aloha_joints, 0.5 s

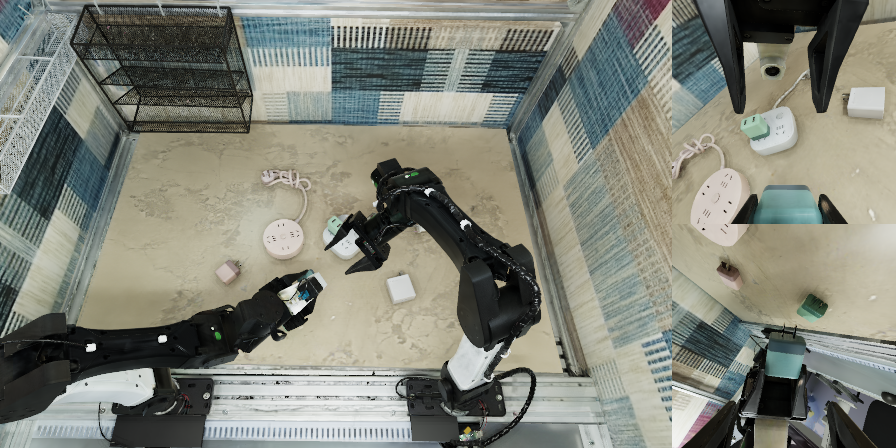R joints 23 100 80 -70 -51 52, 247 -62 171, -30 72 -62, -60 -65 -46, 60. L joints -67 72 27 18 -26 13, 204 3 140, 70 -57 -43, -71 -59 -38, 39. Camera -94 -49 938, 48 0 -88, 0 -100 1
[-1.176, 1.260, 0.472, 0.309, -0.452, 0.226, 0.43, 0.395, 1.749, 1.395, -1.214, -0.894, 0.912, 0.66]

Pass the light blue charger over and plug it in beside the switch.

[-0.984, 1.494, 0.896, -0.096, -0.243, 0.118, 0.00, 0.390, 1.478, 1.207, -0.991, -0.658, 1.026, 0.67]
